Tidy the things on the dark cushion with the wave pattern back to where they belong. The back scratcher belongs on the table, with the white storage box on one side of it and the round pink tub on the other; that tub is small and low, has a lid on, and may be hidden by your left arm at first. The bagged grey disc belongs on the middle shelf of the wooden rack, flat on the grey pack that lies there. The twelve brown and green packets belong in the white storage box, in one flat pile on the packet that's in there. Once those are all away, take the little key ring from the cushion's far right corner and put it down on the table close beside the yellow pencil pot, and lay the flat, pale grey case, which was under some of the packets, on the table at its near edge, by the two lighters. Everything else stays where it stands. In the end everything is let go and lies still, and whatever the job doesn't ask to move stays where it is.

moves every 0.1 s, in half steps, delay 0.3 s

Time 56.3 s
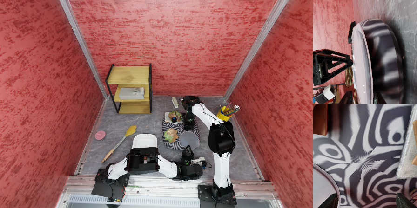C550 R553704368500600503501497600066 L551706330530524592493597477020

R530412463509498502500 L497476500510496498491
R533416463509498502500 L497476500507496498493
R527438473507498501500 L496480499507496498494
R530434463 L497454500504496498494
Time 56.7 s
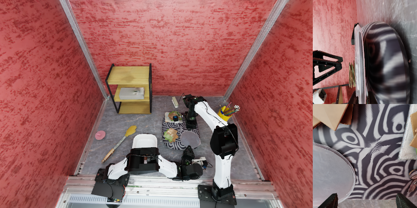C550 R555695364501600501501498600066 L552704330531522593493598480008

R535426451503496500500 L500426500505496497494
R532434461 L500428500504496496494
R523446475507498501500 L499432499504496496494
R512468489506498502500 L494442498502496494494
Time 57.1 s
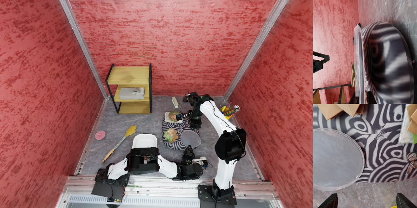C550 R558685359500600503501497600066 L552703331531521593492598481007

R508482497 L493454499504496496494
R507484501504498501500 L490458499504496496494
R507484501506498502500 L492458500504496493494
R506486502506498502500 L493462499502496494494
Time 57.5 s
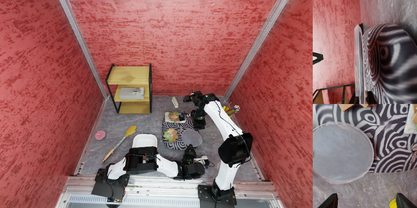C550 R561679355500600504501496600066 L553699331531521593491598481007

R503486503506498502500 L494474500
R500490503 L496492499
R497494503 L500504497
R499498504 L500508497
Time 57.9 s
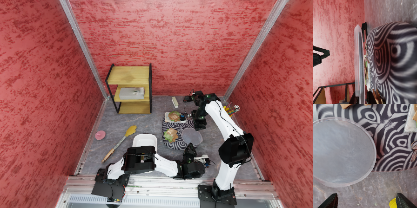C550 R562679355500600504501496600066 L552694331530519594494598482007

L501506499
L503506497
L503506497
L503506497
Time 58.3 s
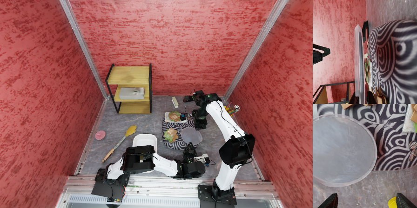C550 R562678355499600505500495600066 L552693331529518594494598483007

L501506499
L501504499
L501506499
L501506499
L501504499
L500504500
L500504500
L500504500
L500504500
L500504500
L475494513500498500494
L450486526501496501494
L449484527
L444460533502496494494
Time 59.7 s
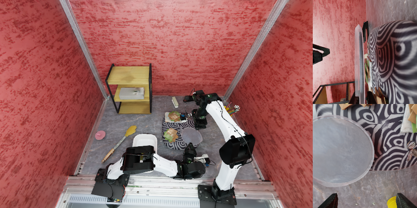C550 R562677355499600506500494600066 L552693331529518594494598483007

L440442540502494489494
L450448535502496489494
L447448536502496491494
L443452537502496491494
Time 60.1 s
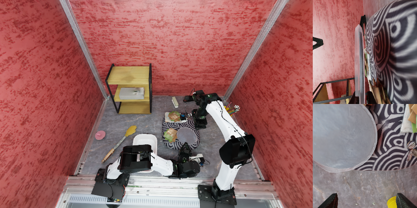C550 R562677355499600506500494600066 L544695333527519594490598483007

L449464530
L445458534502496494494
L443456537502496494494
L451464531
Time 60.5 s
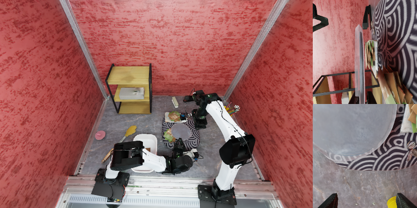C550 R562677355499600506500494600066 L534690338524518595493598484007

L445460534502498494494
L441460536502498494494
L449468527
L445462531502498494494
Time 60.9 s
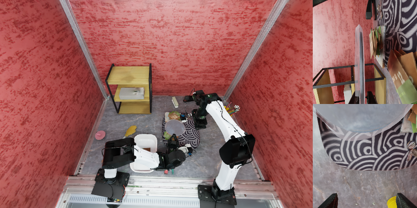C550 R562677355499600506500494600066 L526686343521517596494599484007

L444460533502498494494
L451468528
L444464533504498496494
L442464532504500496494
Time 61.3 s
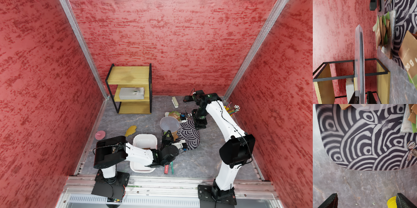C550 R562677355499600506500494600066 L517682347518516597495599485007

L450472526
L446466530503500497494
L445462531504500496494
L452472527
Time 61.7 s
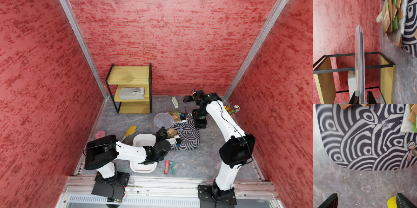C550 R562677355499600506500494600066 L507678352515515598496599485007

L445470529504500498494
L444470530503502500495
L453474525
L446470527503500500494
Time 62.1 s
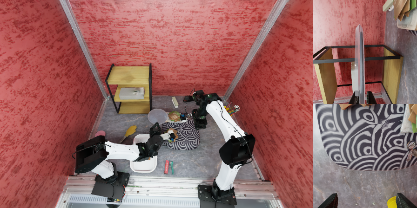C550 R562677355499600506500494600066 L499674357512514598498599486007

L446474527501502501495
L454486521
L445482526502502504494
L445480526502502504495
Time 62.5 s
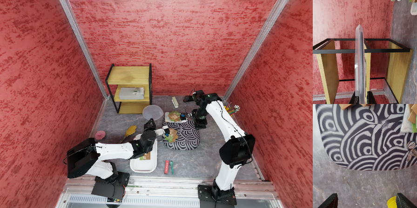C550 R562677355499600506500494600066 L490669361509512599500599488007

L456486522500504506495
L449480524502502504494
L448480526502504504494
L457484521502504504494
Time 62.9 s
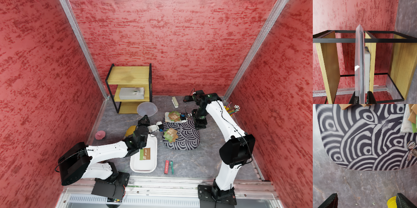C550 R562677355499600506500494600066 L480666366506512599501599488007

L452480521
L452480524502506504494
L461484519502506504494
L456478525503504503494
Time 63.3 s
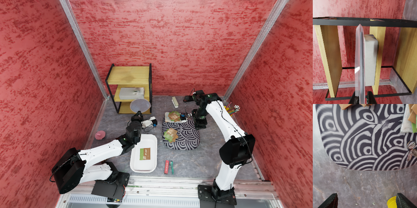C550 R562677355499600506500494600066 L471662371502511599501599489007

L459476531503508503494
L454470545503506503494
L453460552507506501494
L475456561508510500494
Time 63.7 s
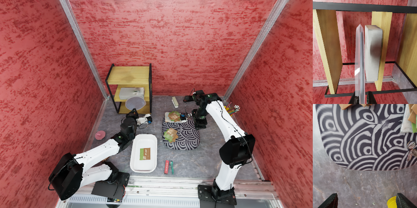C550 R562677355499600506500494600066 L462661375500512599500599488007

L485466567507510501494
L497474575507512501494
L503470581511512499494
L506466586514510499494
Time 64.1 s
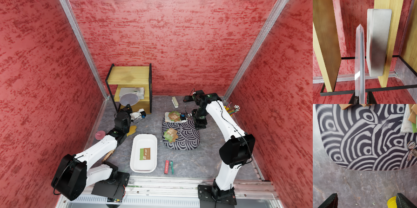C550 R562677355499600506500494600066 L452660383496513599500599487007

L511464587515510498494
L509460562515508498494
L507462555517508496494
L506464551517508499494
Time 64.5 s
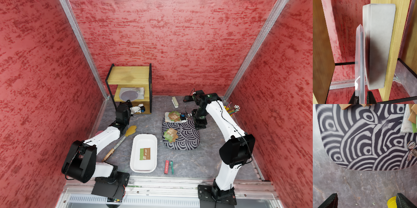C550 R562677355499600506500494600066 L451662396497517599499599483007

L505468555515506498494
L504470541514506499494
L504476525514506499494
L502480515514506499494
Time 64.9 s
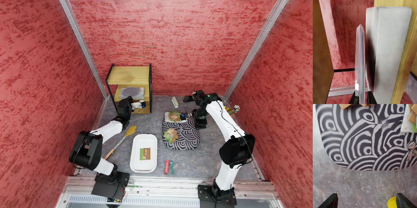C550 R562677355499600506500494600066 L452663405498516599500599484007

L501486514514504499494
L499492513513504501494
L498494511511504499494
L498498511510504501494
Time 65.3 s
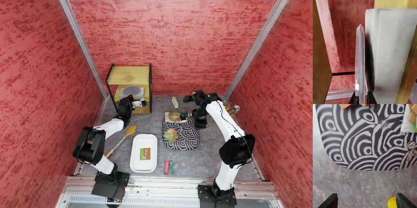C550 R562677355499600506500494600066 L452664408499515599500599485007

L498502509510504501494
L499504507507504501494
L499500504507504501494
L497500503506504502494
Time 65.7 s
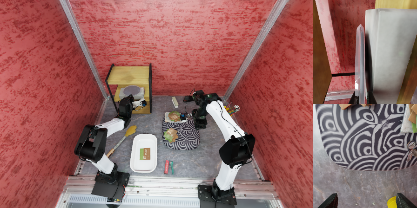C550 R562677355499600506500494600066 L452665410499513599501599487007

L499500501506504502494
L497500500504504501494
L497498500504504501494
L497498500504504501494
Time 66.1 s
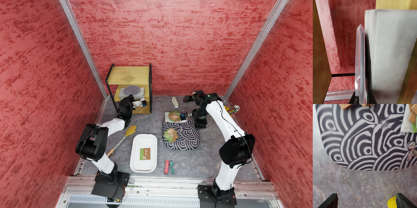C550 R562677355499600506500494600066 L452665410499512599501599488007

hold
hold
hold
hold
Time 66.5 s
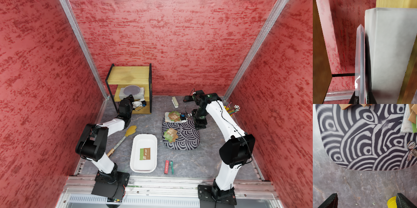C550 R562677355499600506500494600066 L452665410499511599500599489007

hold
hold
hold
hold
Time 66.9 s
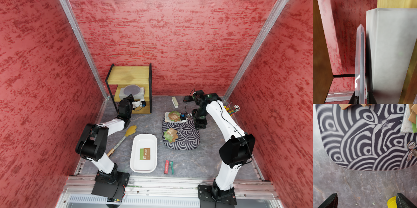C550 R562677355499600506500494600066 L452665410501510600500600490007

L499502501500500500540
L499502501500500500540
L500502500500500500527
L500508500
L500510500
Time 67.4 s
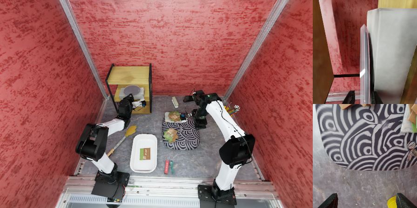C550 R562677355499600506500494600066 L452664410501509600500600491031

L501510499
L501506472
L501500442
L514494427493500496500
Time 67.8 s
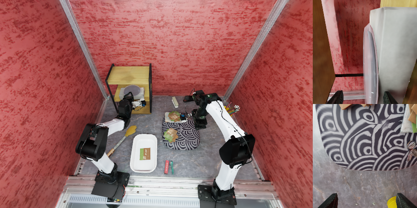C550 R562677355499600506500494600066 L452664410500508600500600492045

L524472428492498491500
L552476447483496483500
L561508458467492476500
L569530468455490473500
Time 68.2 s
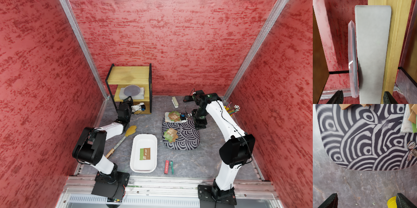C550 R562677355499600506500494600066 L452667403501512599499599488045

L568526472453486472500
L566526471452484470500
L566536471447484472500
L565548469443486474500
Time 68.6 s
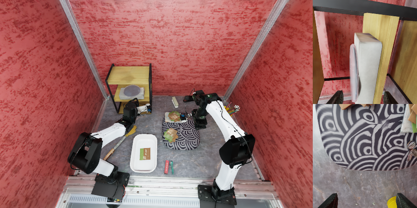C550 R562677355499600506500494600066 L465667397505525597509596475045

L565552467445486475500
L566548462445486475500
L569544462445486475500
L573538463445488472540
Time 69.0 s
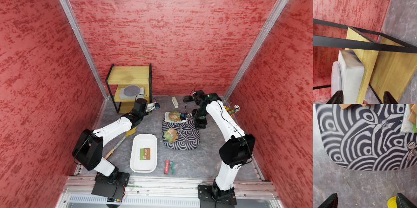C550 R562677355499600506500494600066 L478669395508544589523586455045

L574536462445490472540
L576538460445490472523
L578538457443492474500
L580538459443492474500
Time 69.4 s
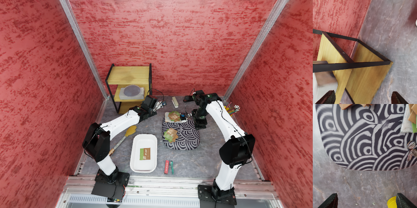C550 R562677355499600506500494600066 L491674393511563577536570438074

L578534457443494474500
L578532457443494474500
L580530456443494474500
L556522459458496481500
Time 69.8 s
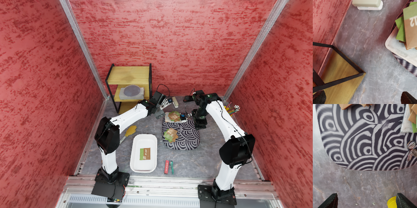C550 R562677355499600506500494600066 L504679391519577561547547425087

L549522458461496484500
L543518458462498485500
L551510467465498485500
L541508469471498490500
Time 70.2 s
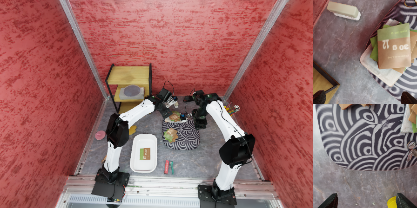C550 R562677355499600506500494600066 L515683389529585544554524419087

L529514470477498496500
L521516473481500497500
L520516478486500498500
L519514482487500499500
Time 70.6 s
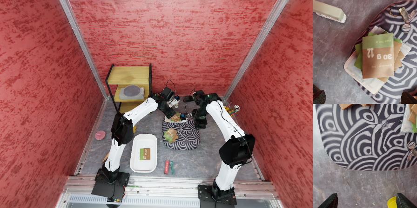C550 R562677355499600506500494600066 L522685388535588534556509418087

L519512485490500499500
L520510486490502499500
L519508485490502499500
L518506486493502499500
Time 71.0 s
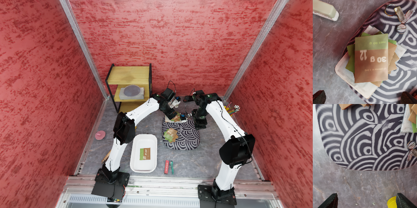C550 R562677355499600506500494600066 L524688387536589529557504418087

L512504484492500500500
L509500481493502502500
L507500483493502502500
L505500483495502503500
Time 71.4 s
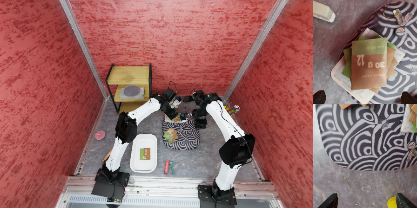C550 R562677355499600506500494600066 L526690387537589528557501418087

L505500483
L503500484
L502502489
L500502494
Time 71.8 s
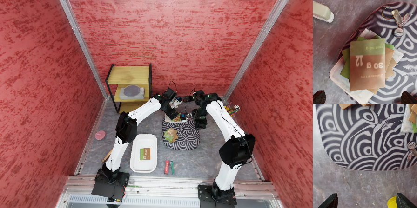C550 R562677355499600506500494600066 L527689387538589527557500418087

hold
hold
hold
L500498503
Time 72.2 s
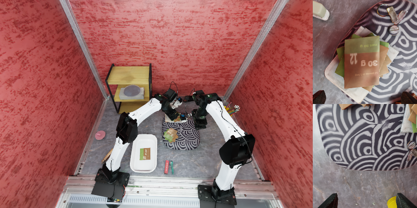C550 R562677355499600506500494600066 L527690385537590525556500417087

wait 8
L514508515499498499489
L527518527496498499489
L523518523494498500494
L516532512489498503500
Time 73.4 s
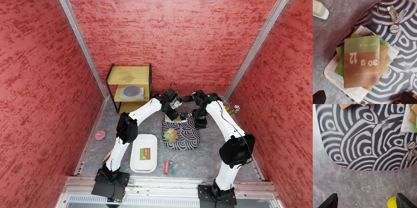C550 R562677355499600506500494600066 L527690385537590525556500417084

L507534504488498505500
L512528508489498503500
L504522501492498503500
L500524494492500503500
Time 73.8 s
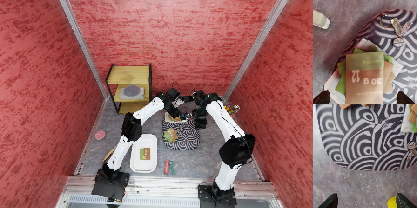C550 R562677355499600506500494600066 L532692390538589525557499418076

L495524490493500505500
L500524494493500505500
L501530496493500505500
L503534497495500503500
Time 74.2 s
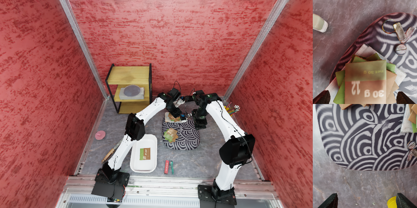C550 R562677355499600506500494600066 L534694392538590524557497418076

L502530494495500503500
L502524494
L504518496
L504518496
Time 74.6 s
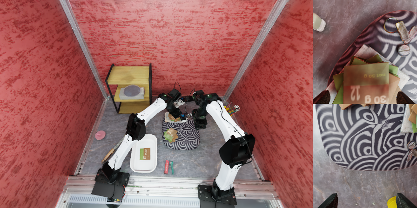C550 R562677355499600506500494600066 L535697392537590523558497418076

L502518494
L502516494
L502512494
L502512494
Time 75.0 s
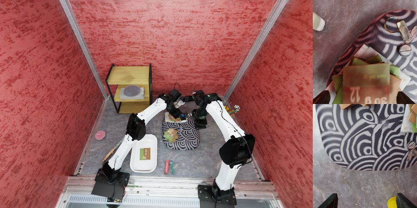C550 R562677355499600506500494600066 L535698392537590522558497418076

L502512494
L501512496
L500510497
L499508499
L499504499
hold
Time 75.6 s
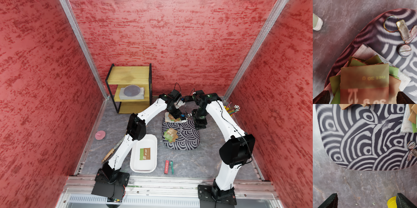C550 R562677355499600506500494600066 L535699392537590522558496418076

hold
L500496500
L500496500
L500496500
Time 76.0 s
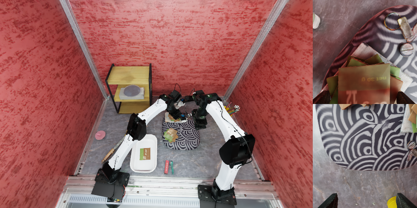C550 R562677355499600506500494600066 L535700392536591521558496418076

L500496500
L500496500
L500496500
L500496500
L500496500
L500496500
L500494500
L500494500
L500494500
L500494500
L499490501
L500488500
L500488500
L500488500
L500488500
L500488500
L500490500
L499494501
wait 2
L499506499
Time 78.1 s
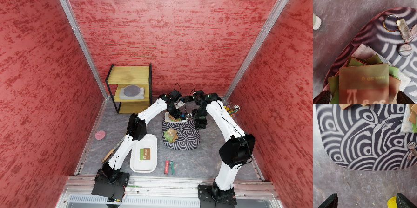C550 R562677355499600506500494600066 L535699392536591521558496418076

L499508499
L499508499
L499508499
L499508499
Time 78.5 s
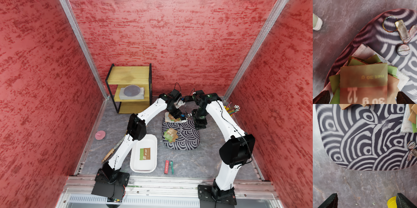C550 R562677355499600506500494600066 L535698392537591521558496418076

L500506500
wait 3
L500502503
L500506503
L500506503500500500472
L500502503500500500472
L500496503501500499485
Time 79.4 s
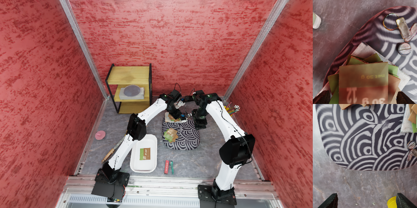C550 R562677355499600506500494600066 L535699391536591521558496418076

L501496501501500499493
L501496501501500499493
L500494503501500499493
L500494503
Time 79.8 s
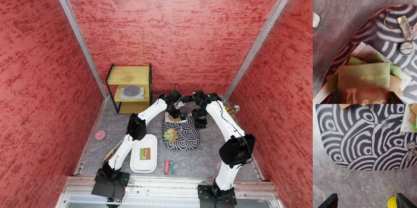C550 R562677355499600506500494600066 L535700391536591520558496418056

L501494501
L500494503
L501494501
L501494501
L501494501
L501494501
L501494501
L501494501
L501496501
L501494501501500499504
L501496501501500499490
L501496501
L501496501501500499504
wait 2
